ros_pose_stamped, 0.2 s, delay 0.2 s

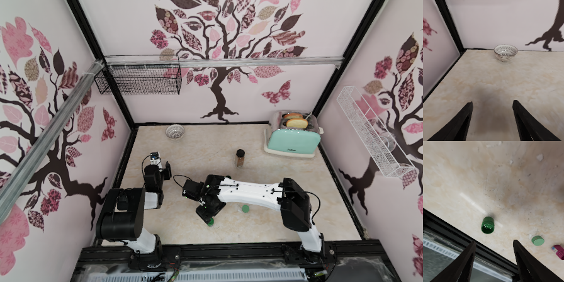R 147 79 90, 3 2 -100, 70 -72 1, 62. L 387 325 98, 92 9 -37, 9 -100 -2, 62. Camera -125 74 890, 64 -1 -77, -2 -100 -1
right_pose: {position: {x: 0.1469, y: 0.0794, z: 0.0897}, orientation: {x: -0.927, y: -0.375, z: -0.017, w: 0.003}}
right_gripper: {position: 0.0619}
left_pose: {position: {x: 0.3872, y: 0.3253, z: 0.0980}, orientation: {x: -0.828, y: -0.031, z: -0.558, w: 0.035}}
left_gripper: {position: 0.0618}

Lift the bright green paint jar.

right_pose: {position: {x: 0.1360, y: 0.0841, z: 0.0843}, orientation: {x: -0.919, y: -0.395, z: 0.006, w: -0.004}}
